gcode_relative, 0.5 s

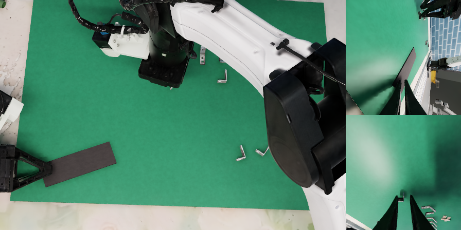R 355 -63 28, -1 -1 -100, 95 -31 -1, 23. L 198 132 19, 8 -85 -52, -19 -53 83, 6. Camera 1 -3 854, 32 -8 -94, -4 -100 7

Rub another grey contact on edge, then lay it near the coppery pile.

T1 G91 G1 X-0.2 Y0.1 Z-0.2 A-0.1 B0.1 C0.0 S23.3
T2 G91 G1 X0.0 Y-0.1 Z0.0 A0.0 B0.0 C0.0 S7.2
